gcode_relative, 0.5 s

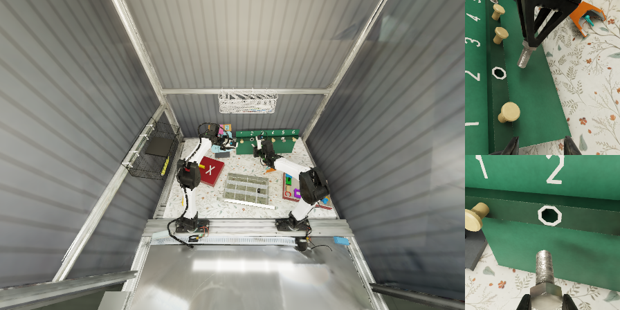R 474 -116 177, 85 26 -47, 26 -96 -6, 22. L 468 41 215, 21 -81 -55, -76 22 -61, 34. Camera -147 49 897, 61 1 -79, -1 -100 -2

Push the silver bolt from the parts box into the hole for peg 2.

T1 G91 G1 X0.5 Y0.0 Z0.9 A0.1 B-0.3 C0.0 S0.0
T2 G91 G1 X0.0 Y0.0 Z0.0 A0.0 B0.0 C0.0 S34.5
